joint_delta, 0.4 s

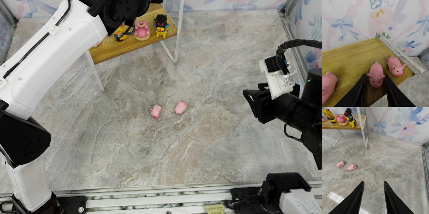R joints 0 38 37 -36 -17 -13, 248 -258 190, 76 29 -58, 36 -93 2, 42. L joints -41 114 124 -37 -34 -16, 478 14 352, 91 -7 -40, -8 -100 -1, 45. Camera -41 -4 701, 45 -2 -89, -5 -100 0

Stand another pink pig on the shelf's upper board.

R580570526488551364501 L448371364474459463501
